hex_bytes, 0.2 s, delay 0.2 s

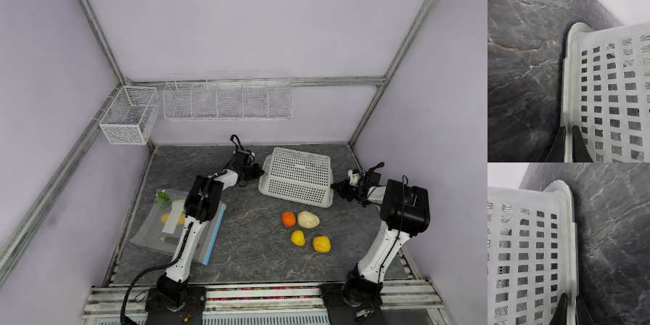R 439 869 576, -47 59 66, 66 73 -19, 10. L 93 871 663, 68 58 44, 70 -69 -17, 8. Camera 886, 0 77 64, 100 0 0

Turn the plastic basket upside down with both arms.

809809803800800800E76800800800800800800E88
